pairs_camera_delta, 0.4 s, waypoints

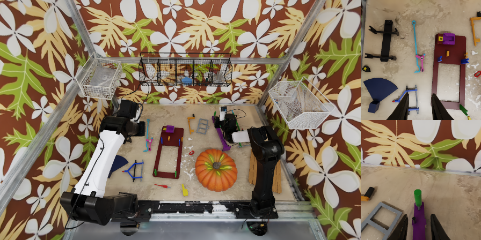R 260 -19 1041, -15 -47 87, 99 -10 12, 30. L -207 50 744, 0 14 99, 100 0 0, 30. Camera 881, 0 -63 -78

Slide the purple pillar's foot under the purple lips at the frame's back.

R: position x=+0 y=-4 z=-1 rotation rx=+1.8 ry=+0.2 rz=-0.7 grip=-1 | L: position x=+0 y=+0 z=+0 rotation rx=+0.1 ry=-0.1 rz=-0.2 grip=+1
